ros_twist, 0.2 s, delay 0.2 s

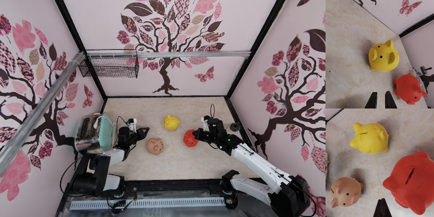R 263 -139 173, 57 48 -67, 3 -83 -56, 0. L 322 154 131, 69 -67 -28, -24 -58 78, 9. Camera -135 62 883, 65 -1 -76, -2 -100 0

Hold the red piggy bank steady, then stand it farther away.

right_twist: {linear: {x: -0.006, y: 0.040, z: 0.000}, angular: {x: -0.50, y: 0.34, z: -0.40}}
right_gripper: {position: 0.000}
left_twist: {linear: {x: 0.000, y: 0.000, z: 0.000}, angular: {x: 0.00, y: 0.00, z: 0.00}}
left_gripper: {position: 0.008}
